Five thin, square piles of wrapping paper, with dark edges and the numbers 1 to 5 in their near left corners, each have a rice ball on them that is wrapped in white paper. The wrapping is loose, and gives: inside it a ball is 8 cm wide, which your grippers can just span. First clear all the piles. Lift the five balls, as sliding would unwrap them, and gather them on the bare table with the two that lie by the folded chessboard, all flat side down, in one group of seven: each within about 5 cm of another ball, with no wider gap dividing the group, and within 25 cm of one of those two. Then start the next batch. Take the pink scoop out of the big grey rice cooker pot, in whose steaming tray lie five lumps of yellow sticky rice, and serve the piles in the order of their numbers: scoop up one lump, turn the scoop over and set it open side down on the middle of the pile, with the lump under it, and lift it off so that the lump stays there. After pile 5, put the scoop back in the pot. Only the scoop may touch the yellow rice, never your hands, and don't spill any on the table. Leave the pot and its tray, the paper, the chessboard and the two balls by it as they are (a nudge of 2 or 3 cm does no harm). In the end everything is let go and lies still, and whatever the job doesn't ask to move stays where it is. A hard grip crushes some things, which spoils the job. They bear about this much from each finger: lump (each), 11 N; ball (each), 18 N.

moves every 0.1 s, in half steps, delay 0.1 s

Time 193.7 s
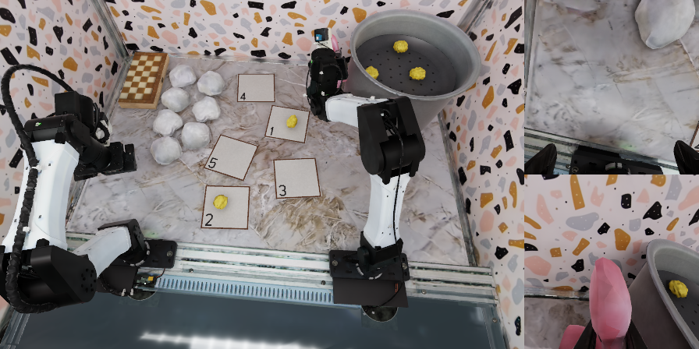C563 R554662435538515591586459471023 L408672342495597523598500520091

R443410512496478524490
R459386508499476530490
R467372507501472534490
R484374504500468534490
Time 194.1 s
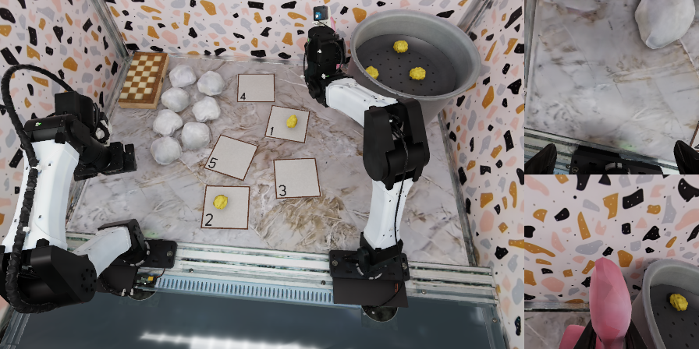C563 R549646437533516593591468473023 L408672342495597523598500520091

R500386500498468534490
R532408497493468531490
R548422495493470529490
R561438492493468525490
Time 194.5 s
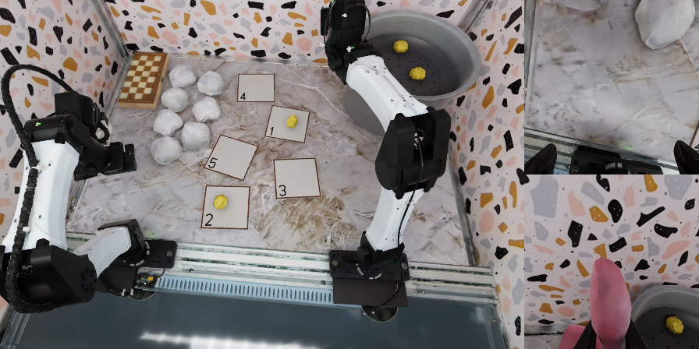C563 R555623436524515596596484478023 L408672342495597523598500520091

R567442491493468525490
R561470492492468521490
R552490495492470517490
R540508498491470515490
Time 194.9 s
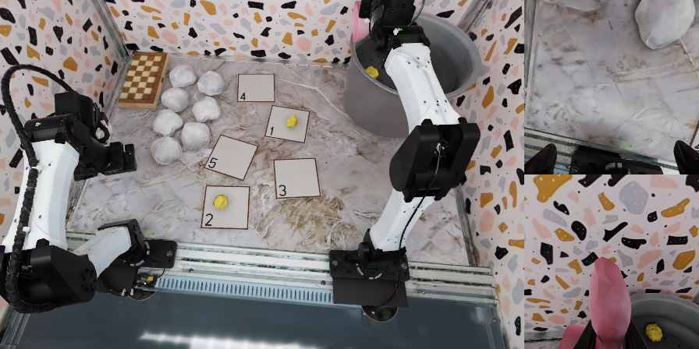C563 R573613434520517597598493481023 L408672342495597523598500520091

R536524502491472513490
R538532502491474513490
R542538502491476511490
R540552502489476511490
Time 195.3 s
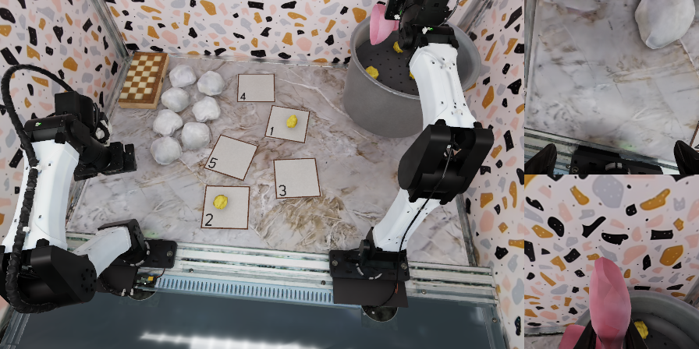C563 R586614432516520597599496484023 L408672342495597523598500520091

R538562502489476511490
R531562505489476509490
R517554508491478509490
R509544511493480507490
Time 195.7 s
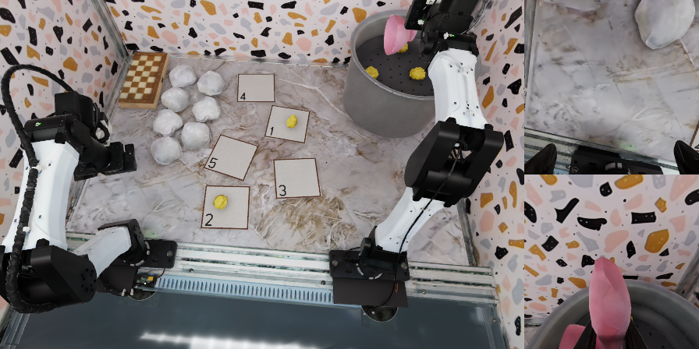C563 R598620430515524596599499485023 L408672342495597523598500520091

R501546514493482507490
R502550516493484507490
R504552516491484507490
R502548518493486507490
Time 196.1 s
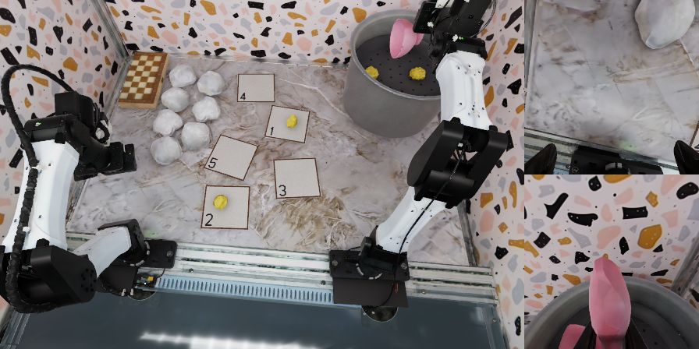C563 R603622429514525596599500486023 L408672342495597523598500520091

R500548520493486507490
R496550521493486507490
R496554522491486507490
R498556522491486507490
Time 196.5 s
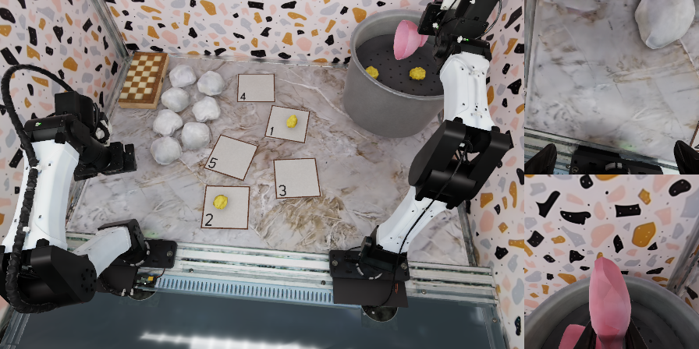C563 R605622428515526596599501485023 L408672342495597523598500520091

R496552522493486507490
R490548523492484505490
R486546522492484505490
R482544524492484505490
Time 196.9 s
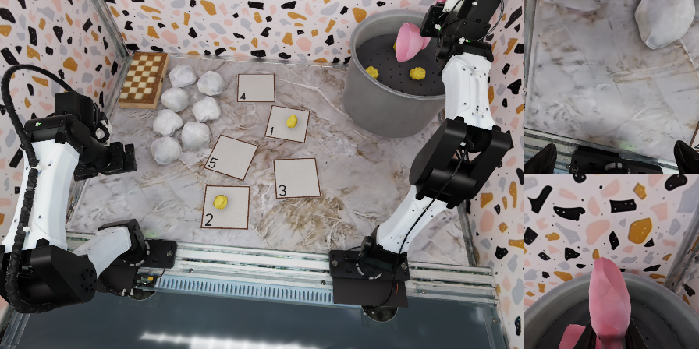C563 R607624428515527595599501484023 L408672342495597523598500520091

R484542524493484507490
R484542524493484507490
R486536520494486505490
R487516511498490504490
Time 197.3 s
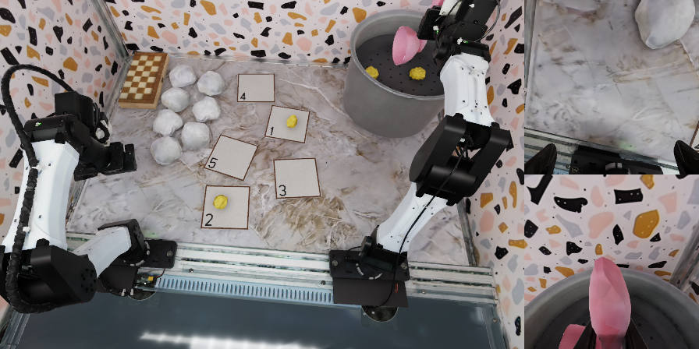C563 R607629430512530595599502487023 L408672342495597523598500520091

R490494503502494502490
R494488499
R498488498
R500488498
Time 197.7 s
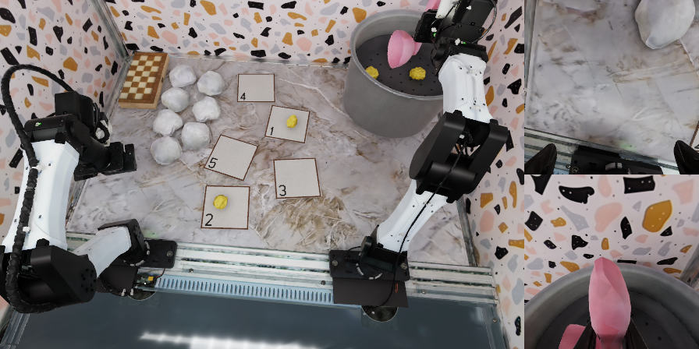C563 R605631431508531595600503491023 L408672342495597523598500520091

R502488498
R502488498
R502490498
R502490498
R500490498
R502490498
R502492498
R500492498
R500492498
R500492498
R500494498
R500492498
R498492498
R498494498
R498496498
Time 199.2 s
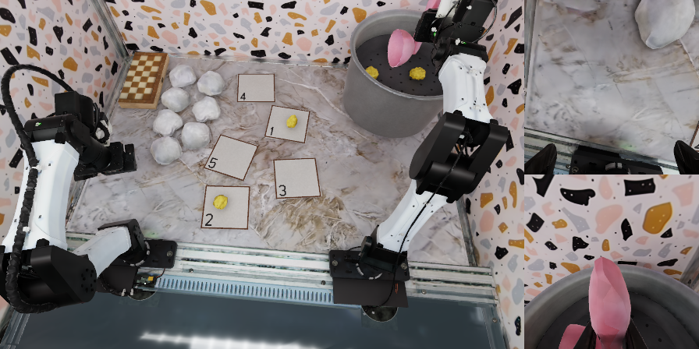C563 R605630431507530595600503491023 L408672342495597523598500520091

hold
hold
hold
hold
